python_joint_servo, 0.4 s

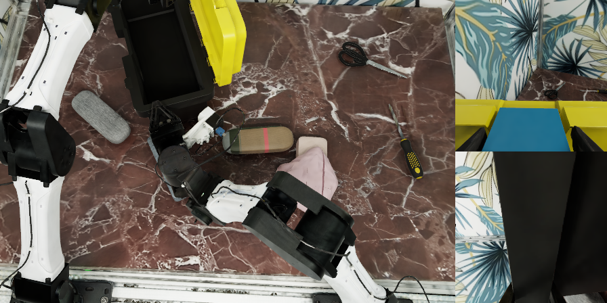R joints 58 128 67 54 34 93, 377 130 120, 91 41 -10, -9 -4 -100, 30. L joints -9 138 137 -15 60 13, 588 65 304, 34 -93 -15, -94 -35 2, 78. Camera 18 -37 891, 34 2 -94, 5 -100 -1
right.servo_j([1.014, 2.229, 1.172, 0.948, 0.587, 1.624])
right.gripper.move(0.030)
left.servo_j([-0.154, 2.412, 2.397, -0.268, 1.043, 0.228])
left.gripper.move(0.078)

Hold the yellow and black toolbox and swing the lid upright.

right.servo_j([1.017, 2.233, 1.175, 0.944, 0.587, 1.637])
right.gripper.move(0.052)
left.servo_j([-0.153, 2.393, 2.375, -0.233, 1.035, 0.218])
